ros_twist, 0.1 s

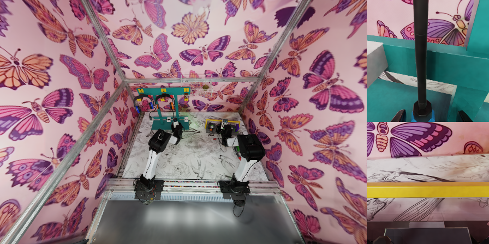R 491 -299 76, 93 -10 -36, -10 -99 0, 64. L 539 146 64, 95 25 -16, 26 -97 2, 47. Camera -107 35 872, 63 3 -78, 2 -100 -2

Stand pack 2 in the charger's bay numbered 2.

right_twist: {linear: {x: 0.000, y: 0.000, z: 0.000}, angular: {x: 0.00, y: 0.00, z: 0.00}}
right_gripper: {position: 0.050}
left_twist: {linear: {x: -0.003, y: 0.002, z: -0.001}, angular: {x: 0.00, y: 0.00, z: 0.00}}
left_gripper: {position: 0.048}
